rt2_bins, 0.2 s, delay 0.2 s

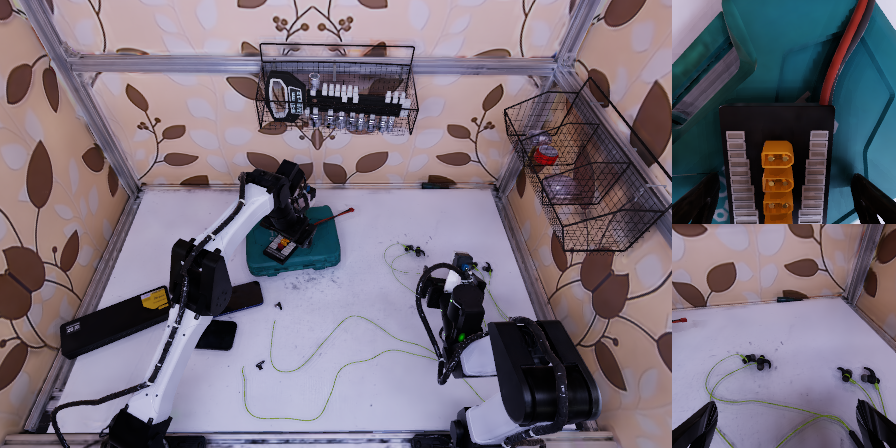R 358 -315 112, 96 -11 -26, -12 -99 -3, 93. L 502 59 71, 20 -14 -97, -55 -84 1, 91. Camera -145 -45 895, 64 -1 -77, -1 -100 1

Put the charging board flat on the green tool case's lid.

0 128 128 128 128 128 128 0 128 128 129 128 128 128 0
